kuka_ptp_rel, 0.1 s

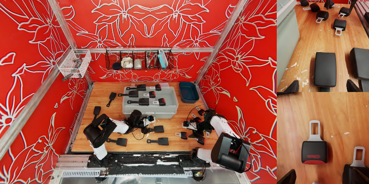R joints -23 74 42 -63 -23 -106, 181 -310 69, 8 40 -91, 99 -16 2, 77. L joints -43 100 36 31 37 21, 220 -44 74, 7 -90 -44, -100 -9 2, 69. Camera -129 66 887, 65 0 -76, 0 -100 0

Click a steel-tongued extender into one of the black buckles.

R: PTP_REL {A1 -0.05, A2 -0.13, A3 -0.06, A4 0.03, A5 -0.03, A6 0.18}
R: GRIP(75.6)
L: PTP_REL {A1 -0.06, A2 0.07, A3 -0.06, A4 0.20, A5 -0.06, A6 -0.05}
L: GRIP(68.1)
